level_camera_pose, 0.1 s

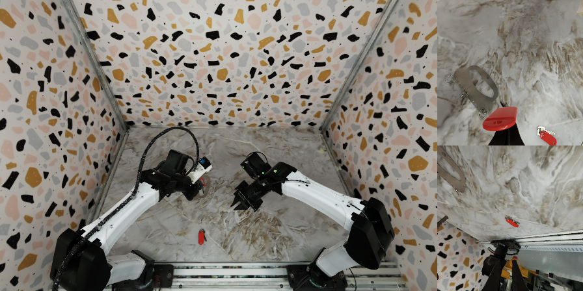R 71 726 322, -55 83 -10, 66 35 -67, 13. L -58 709 394, 52 78 35, 63 -7 -78, 2. Camera 875, 1 76 64, 100 -2 0
R518682331445583490566535433013 L486677349552578535563493422002

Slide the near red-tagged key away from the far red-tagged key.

R512684328443582500570548447012 L473678345533590527573494432000
